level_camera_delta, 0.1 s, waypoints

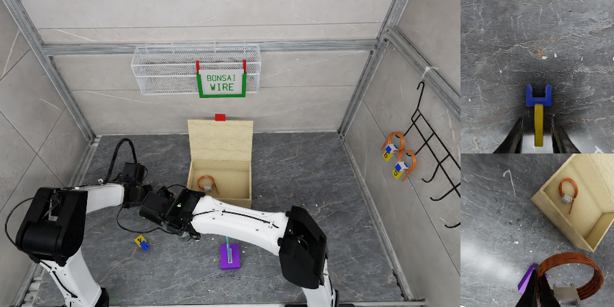R -114 716 363, 0 87 50, 70 -36 62, 5. L -335 863 525, -9 88 46, 98 1 17, 32. Camera 885, -1 76 65, 100 1 0

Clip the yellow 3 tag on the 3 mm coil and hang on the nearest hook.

R500500500499500500495 L501499505503501499499
